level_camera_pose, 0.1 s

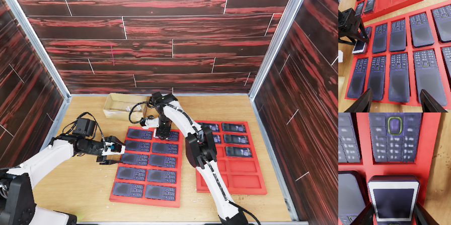R -39 825 538, -11 99 1, 9 0 100, 53. L -215 755 391, 73 67 14, -9 31 -95, 65. Camera 879, -1 77 63, 100 1 0
R490706384489599501509500600053 L446689348573567514491531405065

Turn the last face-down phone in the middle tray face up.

R490709385491600500509501600013 L446689348573567514491531405064
